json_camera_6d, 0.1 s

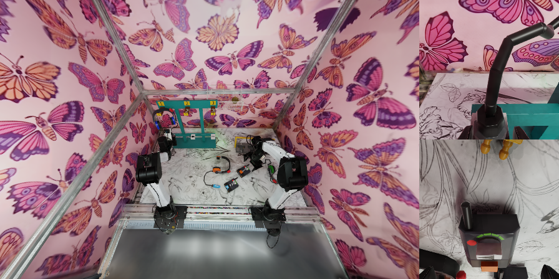R 290 190 861, -22 71 67, 49 68 -55, 85. L -308 -27 978, 2 -59 81, 100 0 -3, 32. Camera 872, -2 -63 -78
{"right": {"position": [0.290, 0.190, 0.861], "rotation": [0.844, -0.205, 0.495, 0.488, 0.676, -0.552], "gripper": 0.085}, "left": {"position": [-0.308, -0.027, 0.978], "rotation": [-0.022, -0.807, -0.590, 0.999, -0.004, -0.032], "gripper": 0.032}}

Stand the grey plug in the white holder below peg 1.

{"right": {"position": [0.290, 0.190, 0.862], "rotation": [0.845, -0.206, 0.494, 0.488, 0.676, -0.552], "gripper": 0.086}, "left": {"position": [-0.310, -0.016, 0.951], "rotation": [-0.019, -0.798, -0.602, 1.000, -0.009, -0.019], "gripper": 0.034}}
